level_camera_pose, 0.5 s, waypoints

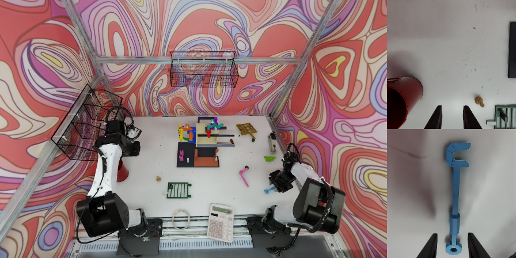R 443 857 308, -2 100 0, 40 0 -92, 33. L -292 690 426, 4 91 41, 100 -5 2, 22. Camera 890, 1 77 64, 100 -1 0
R611714327498600500540500408033 L427672356504591541600495502022

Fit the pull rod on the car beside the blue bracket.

R611719326498600500539501408034 L427672356504591541600495502023
